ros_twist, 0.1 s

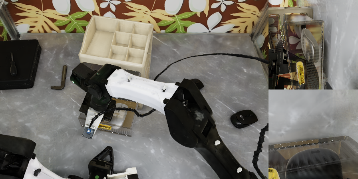R 274 138 48, 7 24 -97, 23 94 25, 62. L 139 84 56, 94 -23 -25, -24 7 -97, 21. Camera -125 4 779, 57 0 -82, 0 -100 0

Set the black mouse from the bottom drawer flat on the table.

right_twist: {linear: {x: 0.003, y: -0.020, z: -0.002}, angular: {x: -0.15, y: -0.07, z: -0.05}}
right_gripper: {position: 0.062}
left_twist: {linear: {x: 0.000, y: 0.000, z: 0.000}, angular: {x: 0.00, y: 0.00, z: 0.00}}
left_gripper: {position: 0.021}
